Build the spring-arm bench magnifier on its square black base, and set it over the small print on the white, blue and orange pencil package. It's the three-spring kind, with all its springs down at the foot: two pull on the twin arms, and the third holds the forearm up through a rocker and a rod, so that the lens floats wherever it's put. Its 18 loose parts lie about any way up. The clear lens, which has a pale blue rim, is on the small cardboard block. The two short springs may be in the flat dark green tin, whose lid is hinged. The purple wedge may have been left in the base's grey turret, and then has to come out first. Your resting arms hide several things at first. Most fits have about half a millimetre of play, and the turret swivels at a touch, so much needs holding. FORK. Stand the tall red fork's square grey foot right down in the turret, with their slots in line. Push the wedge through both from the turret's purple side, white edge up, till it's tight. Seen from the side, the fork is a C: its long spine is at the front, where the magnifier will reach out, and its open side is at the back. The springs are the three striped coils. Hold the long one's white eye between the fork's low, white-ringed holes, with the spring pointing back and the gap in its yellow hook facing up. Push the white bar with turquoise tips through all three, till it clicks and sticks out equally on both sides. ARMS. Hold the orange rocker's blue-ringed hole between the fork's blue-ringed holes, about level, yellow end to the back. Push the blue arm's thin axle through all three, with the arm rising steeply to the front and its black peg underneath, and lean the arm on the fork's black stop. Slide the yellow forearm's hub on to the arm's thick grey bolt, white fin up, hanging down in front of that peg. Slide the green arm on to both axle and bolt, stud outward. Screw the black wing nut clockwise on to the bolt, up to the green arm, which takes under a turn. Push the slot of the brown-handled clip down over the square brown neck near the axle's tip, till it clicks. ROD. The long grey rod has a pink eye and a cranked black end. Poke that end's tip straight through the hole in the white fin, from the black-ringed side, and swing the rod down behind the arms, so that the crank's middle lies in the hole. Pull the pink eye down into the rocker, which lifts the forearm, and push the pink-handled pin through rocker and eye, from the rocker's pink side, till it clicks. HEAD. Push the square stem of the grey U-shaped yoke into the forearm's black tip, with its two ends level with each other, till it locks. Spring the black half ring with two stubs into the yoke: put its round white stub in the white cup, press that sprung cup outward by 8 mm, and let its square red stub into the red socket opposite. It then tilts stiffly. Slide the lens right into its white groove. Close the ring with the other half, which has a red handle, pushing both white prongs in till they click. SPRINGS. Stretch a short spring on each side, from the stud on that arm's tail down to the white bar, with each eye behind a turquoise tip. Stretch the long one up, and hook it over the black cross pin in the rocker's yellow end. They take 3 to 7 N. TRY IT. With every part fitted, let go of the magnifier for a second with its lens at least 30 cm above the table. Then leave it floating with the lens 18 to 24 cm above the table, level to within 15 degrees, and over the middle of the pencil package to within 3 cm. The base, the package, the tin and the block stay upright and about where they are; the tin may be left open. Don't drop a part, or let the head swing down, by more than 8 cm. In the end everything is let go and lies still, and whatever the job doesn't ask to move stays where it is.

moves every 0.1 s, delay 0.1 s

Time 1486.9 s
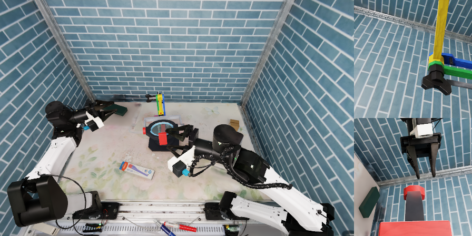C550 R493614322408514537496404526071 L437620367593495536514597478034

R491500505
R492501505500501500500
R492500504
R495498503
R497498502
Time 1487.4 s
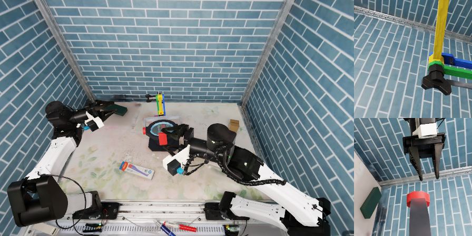C550 R490616324408515537495404527071 L437620367593495536514597478034

R498498501
R498498501
R498498501
R498498502
R499498502
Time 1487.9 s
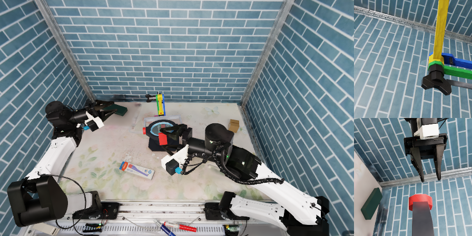C550 R488616324408515537495404527071 L437620367593495536514597478034

R500498501
hold
hold
hold
hold
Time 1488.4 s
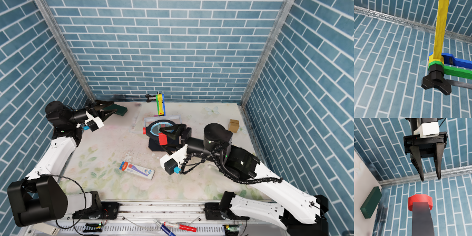C550 R488616325409515538495404527071 L437620367593495536514597478034

hold
R501499500500500500467
R501499500500500500467
R501499500500500500482
R501499500500500500492
R501499500500500500492
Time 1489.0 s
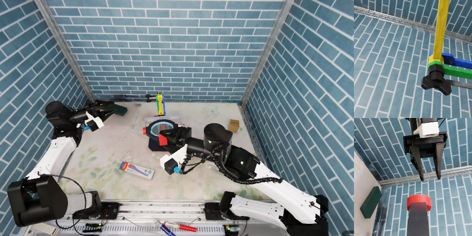C550 R488616325409515538495404527047 L437620367593495536514597478034

R501499500500500500492
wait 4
R498500501501504501490
R496501503501508502490
R495502505502512503490
R495503509502515504490
R490509505502515505490
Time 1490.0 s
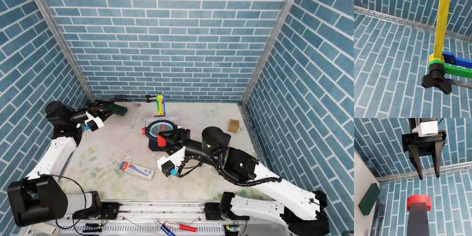C550 R487616324410514542497403526047 L437620367593495536514597478034

R485514501501515505490
R480519499500515504490
R478520500500515504490
R477521501500515504490
R477523501500514503490
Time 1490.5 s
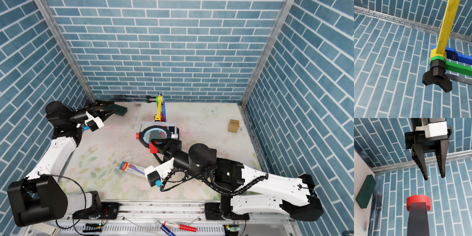C550 R479623320416511552501403523047 L437620367593495536514597478034

R477524501500514503490
R477524501500513503490
R477525501500513503490
R477526502499512503490
R477527503500512502490
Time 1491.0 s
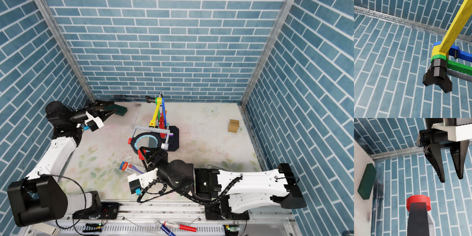C550 R469632318423510563504402521047 L437620367593495536514597478034

R477528504499512502490
R477530504500512501490
R477530504500512501490
R478529506500511501490
R478526507500511502490
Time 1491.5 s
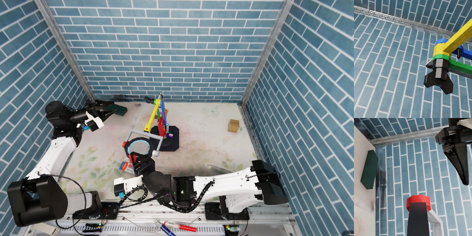C550 R459643319432510573505402519047 L437620367593495536514597478034

R478522509500511502490
R478520510500511502490
R478521511500511501490
R479523512500511501490
R480524513501511500490
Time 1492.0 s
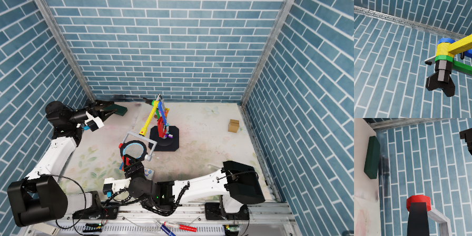C550 R449652323442510581507402517047 L437620367593495536514597478034

R483522512501510500490
R487519511501508500490
R490516511500506500490
R492513510500505499490
R492512509500504499490
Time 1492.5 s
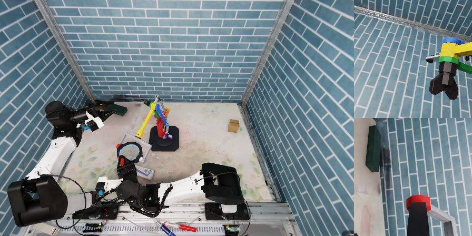C550 R443659325450509586508401515047 L437620367593495536514597478034

R493513507500504499490
R493514507500503498490
R493515506500503498490
R493514507500503498490
R494513505
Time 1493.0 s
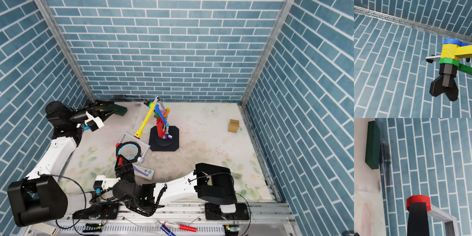C550 R441661327453509588509401514047 L437620367593495536514597478034

R496511504
R497510503
R498509503
R498509503
R498509503
R498509503
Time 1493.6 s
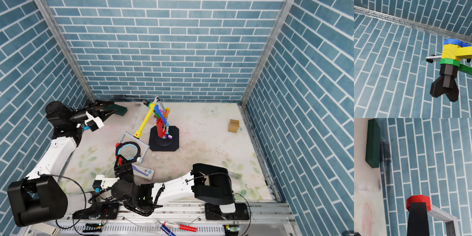C550 R440662328454509589509401514047 L437620367593495536514597478034

R498506501
R499503500
hold
hold
hold
R500500499500500500531
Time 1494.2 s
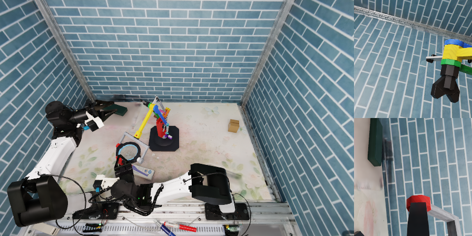C550 R440664329455509589508401514047 L437620367593495536514597478034

R500500500500500500531
R500500500500500499521
hold
hold
hold
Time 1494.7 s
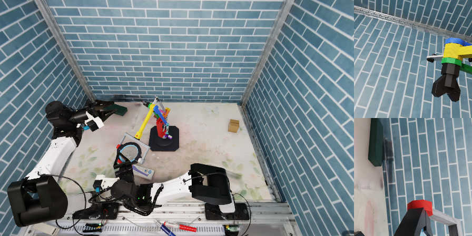C550 R440664329455509589508401514077 L437620367593495536514597478034

hold
hold
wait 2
R505500493500501500510
R509500487500501500510
R513500482500502500506
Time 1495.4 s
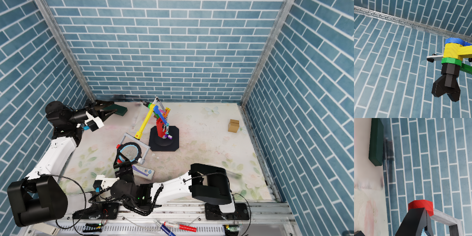C550 R440664329455510589507401514084 L437620367593495536514597478034

R517500478
R520500477
R523497480500503501500
R528494480500504502500
R533494479500504502500
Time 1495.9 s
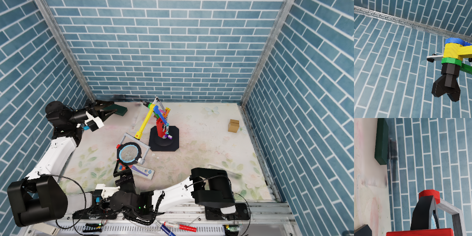C550 R442666320455510589506401514087 L437620367593495536514597478034

R536496479500504501500
R536497482500504500500
R533498486500504500500
R527499492500504499500
R523499493501503499500
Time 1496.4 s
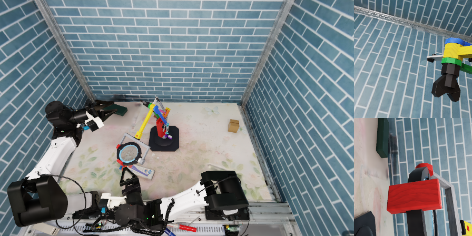C550 R450664312455510589507401515087 L437620367593495536514597478034

R520499493
R519499492501502500500
R518497492
R518496493501501500500
R518497494
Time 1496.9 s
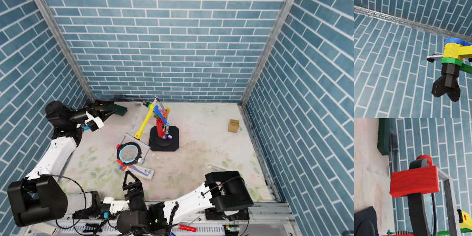C550 R453664308455510589507401515087 L437620367593495536514597478034

R518497494
R516498496501501500500
R515499498
R514499501
R512499501
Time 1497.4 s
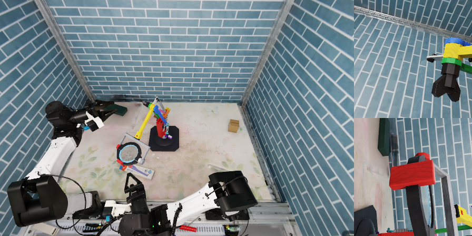C550 R455663306454510588507401515087 L437620367593495536514597478034

R511498501
R511498501
R509498500
R506498500
R503500500
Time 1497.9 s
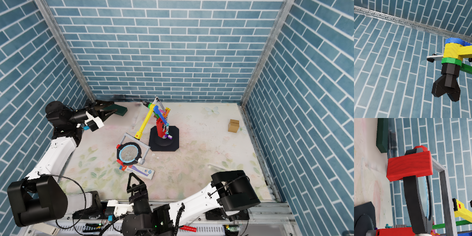C550 R458663306454510588507401515087 L437620367593495536514597478034

hold
hold
hold
hold
hold
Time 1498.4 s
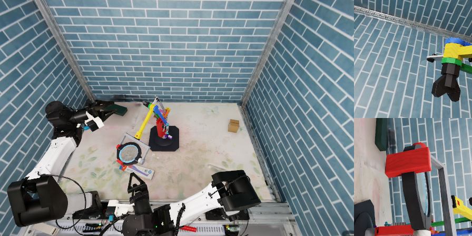C550 R458663306455509589507401514087 L437620367593495536514597478034

hold
hold
hold
hold
hold
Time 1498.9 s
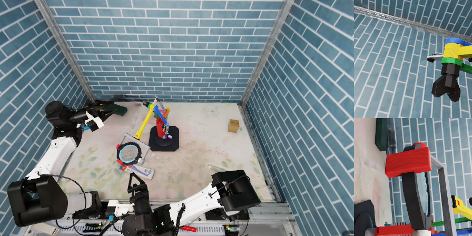C550 R458663306455509589507401514087 L437620367593495536514597478034

hold
hold
hold
hold
hold
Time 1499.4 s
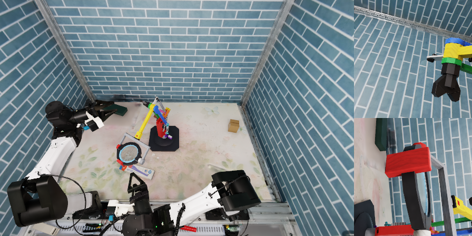C550 R458663306455509589507401514087 L437620367593495536514597478034

done
